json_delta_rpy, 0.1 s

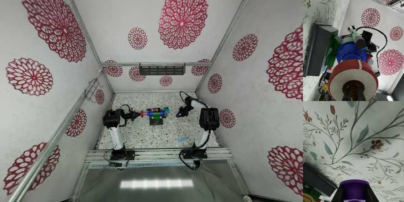R 352 -233 59, 0 45 -89, -60 -71 -36, 25. L 344 179 105, 17 -98 1, 34 7 94, 7. Camera -137 65 878, 65 -1 -76, -2 -100 0

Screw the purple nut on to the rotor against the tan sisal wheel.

{"right": {"position": {"x": -0.5, "y": 1.2, "z": 1.9}, "rotation": {"roll": 0.7, "pitch": -4.6, "yaw": 3.6}, "grip": 0.00}, "left": {"grip": 0.00}}
